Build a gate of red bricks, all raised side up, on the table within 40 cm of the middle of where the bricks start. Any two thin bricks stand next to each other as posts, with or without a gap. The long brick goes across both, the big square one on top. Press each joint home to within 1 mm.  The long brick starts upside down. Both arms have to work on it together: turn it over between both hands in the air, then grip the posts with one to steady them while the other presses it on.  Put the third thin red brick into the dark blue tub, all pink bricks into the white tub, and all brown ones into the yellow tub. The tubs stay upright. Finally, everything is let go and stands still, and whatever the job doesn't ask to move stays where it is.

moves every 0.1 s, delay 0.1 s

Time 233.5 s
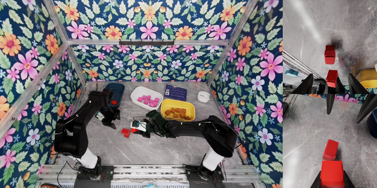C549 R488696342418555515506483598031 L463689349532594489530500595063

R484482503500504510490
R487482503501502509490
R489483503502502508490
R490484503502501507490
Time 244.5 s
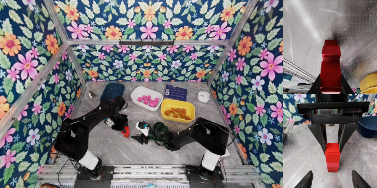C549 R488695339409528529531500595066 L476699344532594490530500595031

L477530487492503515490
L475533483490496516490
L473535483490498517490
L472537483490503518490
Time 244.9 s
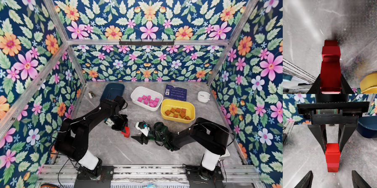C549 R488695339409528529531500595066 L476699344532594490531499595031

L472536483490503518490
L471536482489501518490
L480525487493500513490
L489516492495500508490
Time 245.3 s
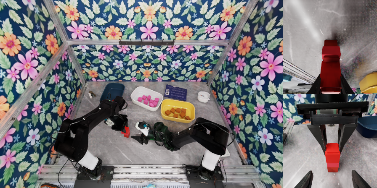C549 R488695339409528529531500595066 L476699344532594491531499595031

L496510496497500503490
L503502500499500499490
L502502500
L502503500
L501503500
L501503501
L501503501
L501503501
L501503500
L501503500
L501498501
L501493501
L500493500
L500493500
L499493499
L499493500
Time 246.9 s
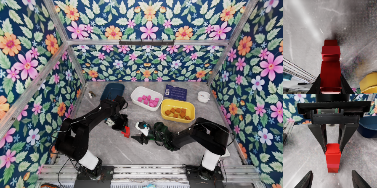C549 R488695339409528529531500595066 L476699344532594490531500595031

L499494500
L499494501
L500495501
L499496500
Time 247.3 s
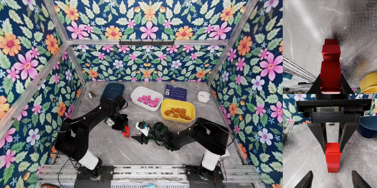C549 R488695339409528529531500595066 L476698344532594490531500595031

L499497500
L499498500
hold
L500498501
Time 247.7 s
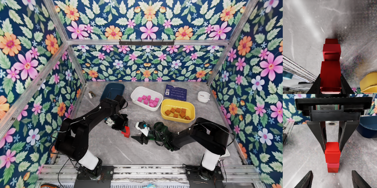C549 R488695339409528529531500595066 L476698344532594489531501595031

hold
L501498501
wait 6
L500503501
L500505501500499499490
L500505501
L500505501
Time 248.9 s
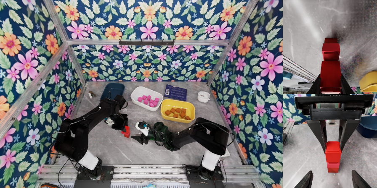C549 R488695339409528529531500595066 L476697344532594490531500595031

L500505499
L500505499
L500505498
L500505498
L499505498
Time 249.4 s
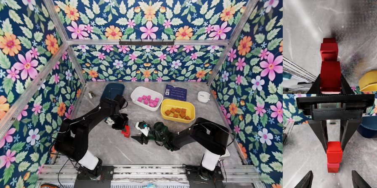C549 R488695339409528529531500595066 L477697344533594491531499595031

L499505498
L500503499
L500502499
hold
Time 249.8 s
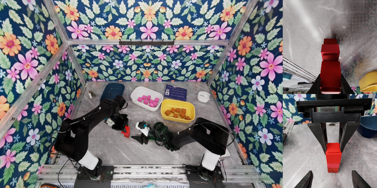C549 R488695339409528529531500595066 L477698344533594490531499595031

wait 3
L499502500
L498502501499499500490
L498502500
L499502500
L500502500
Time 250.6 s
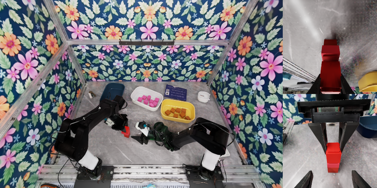C549 R488695339409528529531500595066 L476698344533594490530499596031

hold
hold
hold
hold
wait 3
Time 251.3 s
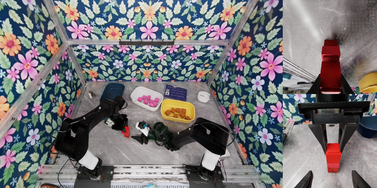C549 R488695339409528529531500595066 L476699344533594490530500596031

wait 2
L498502499499500501490
L497504499
L495506497498496503490
L494508496498493504490
L493509498499501505490
L492509499500509505490
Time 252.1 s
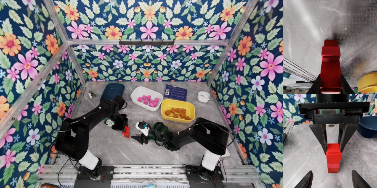C549 R488695339409528529531500595066 L476699344534593490527501596031

L490509496498503506490
L488508492497494507490
L490508491497499507490
L491509490496508506490
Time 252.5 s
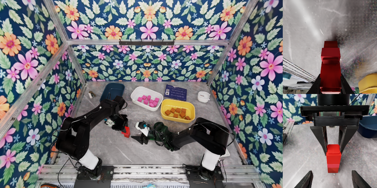C549 R488695339409528529531500595066 L476700344534593489529501596031

L492509492497502505490
L493509493498494505490
L491510498500499506490
L489511502501507507490
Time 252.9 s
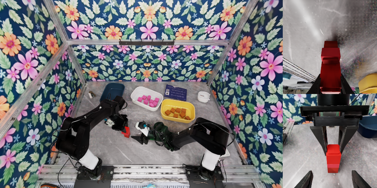C549 R488695339409528529531500595066 L476700344534593489528501596031

L484514497499502510490
L479516492497493513490
L479517486494499513490
L479518481491508513490
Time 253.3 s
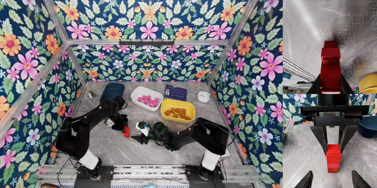C549 R488695339409528529531500595066 L476700344534593489529501596031

L481519482492502513490
L482521483493494512490
L480522486494499513490
L478524489495508514490
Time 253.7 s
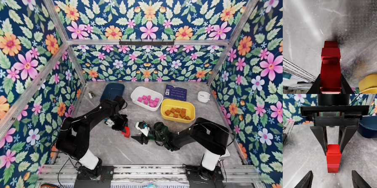C549 R488695339409528529531500595066 L476700344534593489529501596031

L476527486493503516490
L473530482492496517490
L472532482492498518490
L470534483492503519490
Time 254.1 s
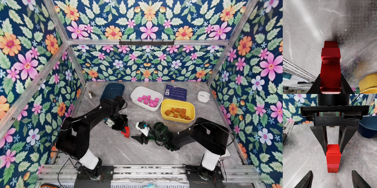C549 R488695339409528529531500595066 L476700344534593489529501596031

L470533484492503519490
L470533481492501519490
L478523487495501514490
L487513493497500508490
L495507497499501504490
L502499500501501499490
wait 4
R510500500498503498500 L500500500501500500536
R519499500495506496500 L500500500501500500536
R533498500492510493500 L500500500501501501530
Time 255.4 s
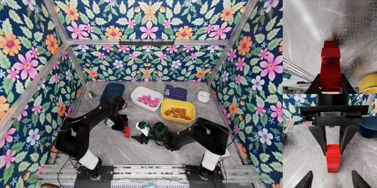C549 R488695339409528530531500595066 L476700344534593489529501596050

R543499500489513491500
R549504500486515489500
R551512499484516487500
R552519498482516484495 L493492500
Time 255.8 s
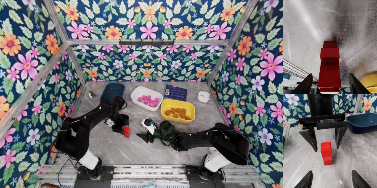C549 R498688340413532538541505591066 L476700344534593489529500596066

R553522496481516483495 L487483501500501502500
R555523496480517483500 L481472500502505503500
R556524494480517483500 L478463502505509503500
R557524494480517483500 L477466498507516505500
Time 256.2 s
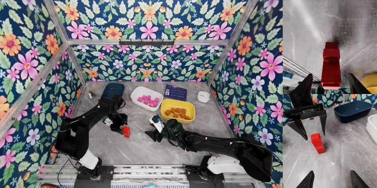C549 R512686341423544545555511583062 L473697345532594489530501595066

R556522494481516483500 L476473493508522506500
R555518494481516484500 L476482490509525508500
R553512494482516485500 L475486491509526508500
R552509493483515486500 L477488494511527508500
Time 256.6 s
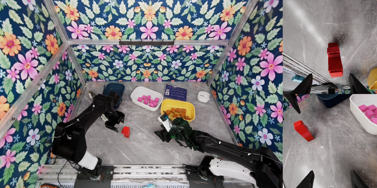C549 R527689341437560549569516571062 L467690344526596491547496588066

R552508491483515486500 L478490495511527507500
R553508490482515486500 L479492495512527507500
R552508489482515486500 L479494494511526508500
R552507489482515486500 L479496493511526508495
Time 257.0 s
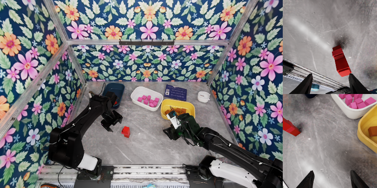C549 R541688342451572550581516556062 L462688343519598496568490573066

R552507487482514487500 L479496495511526508495
R551505486483513487500 L478497496512526508500
R550504484483512487500 L478497497513527508500
R548503483483511488500 L479497499513527509500
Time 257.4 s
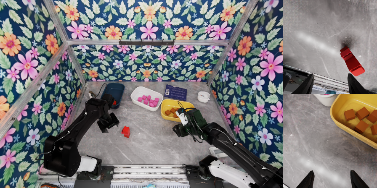C549 R557688343468582547592514538062 L456688340512599501584489553062

R547503483482511488500 L479496500513527509500
R533506483485506491500 L485496503511520507500
R528506483486505491500 L485496503510519506500
R527505483487505492500 L486496504510519506500
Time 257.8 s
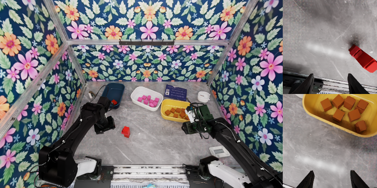C549 R570687342482589541597509523062 L451688337507599508594491532062

R526502486488505493500 L487497503510518505500
R525501488489505493500 L487496503510518505500
R521501487490503494500 L488496504510516505500
R518502487491503494500 L489496505509515505500
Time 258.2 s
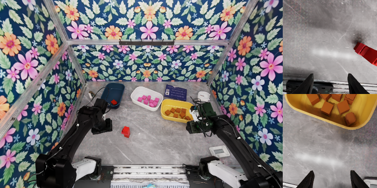C549 R576687341489593535599506516062 L447689336505599513598493516062

R515502487492502495500 L492496505508513504500
R513502488492502495500 L492496505508512504500
R512501489492502496500 L492496505508512504500
R512501489492502496500 L491496505508512504500
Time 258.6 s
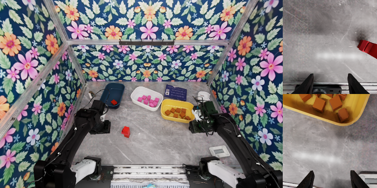C549 R580687341493595532599504512062 L444689336504598517600495504062

R509501489493501497500 L491496505508511504500
R506501488494500497500 L492496505508510504500
R504501489495499498500 L495495506507508503500
R503501489495499498500 L497495507506505502500
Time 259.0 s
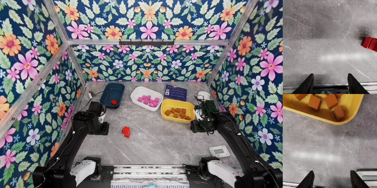C549 R582686341495595530599502510062 L442689335503598521600498495062

R503501490496499498500 L498495507505503501500
R503501490496500498500 L498496507505502501500
R502501491496500498500 L498496507505501501500
R502500494 L499496506504501500500
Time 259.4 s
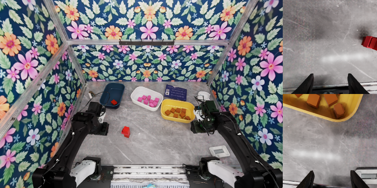C549 R583687339496596527599502511062 L442688336503597523600499491062

R501500496 L499498504
L499499502
hold
hold
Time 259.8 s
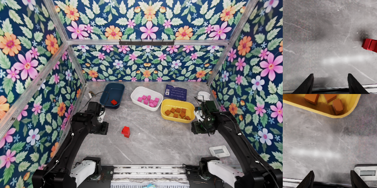C549 R583687338497597525599501510062 L441688337503597525600500491062

hold
hold
hold
hold
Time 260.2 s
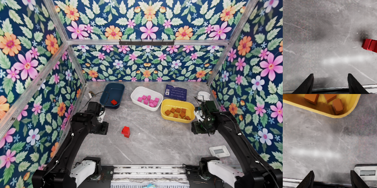C549 R583687338497597525599501510062 L441688337503597526600500491062

hold
hold
hold
hold
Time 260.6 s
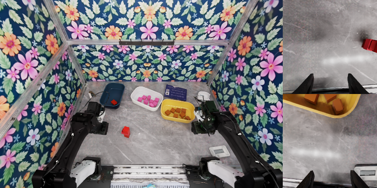C549 R583687338497597525599501510062 L441688337502597526600500491062

hold
hold
hold
hold
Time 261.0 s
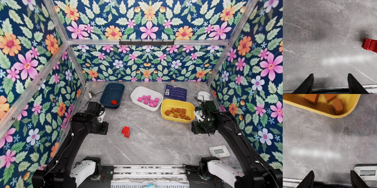C549 R583687338497597525599501510062 L441688337502597526600500491062

done
